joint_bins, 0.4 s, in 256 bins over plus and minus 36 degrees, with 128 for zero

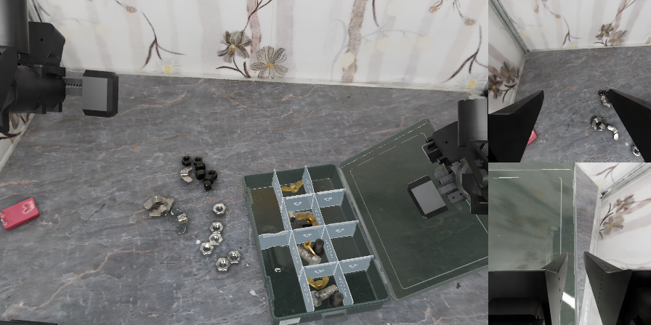R joints 4 72 51 -30 23 -28, 338 -344 157, 61 -34 -71, 21 -80 56, 21. L joints -1 70 75 -45 -1 2, 353 304 289, 77 1 -64, -1 -100 -3, 83. Camera -120 2 701, 64 5 -76, 8 -100 0

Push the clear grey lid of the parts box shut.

107 132 143 108 86 134 171 128 128 128 128 128 128 247
